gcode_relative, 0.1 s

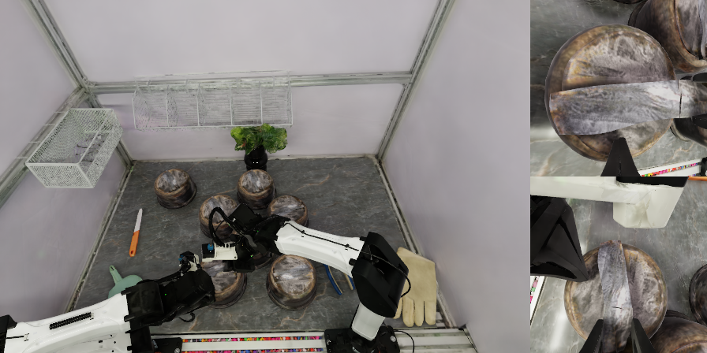R 190 68 135, -5 61 -79, 99 14 5, 26. L 136 116 97, 46 -32 -83, 12 -90 42, 0. Camera -135 -46 893, 66 -1 -76, -5 -100 -2

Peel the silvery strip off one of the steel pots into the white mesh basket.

T1 G91 G1 X-0.3 Y-1.0 Z4.4 A0.8 B0.6 C0.1 S15.6
T2 G91 G1 X4.5 Y-7.4 Z8.5 A-2.1 B-1.4 C0.4 S0.0
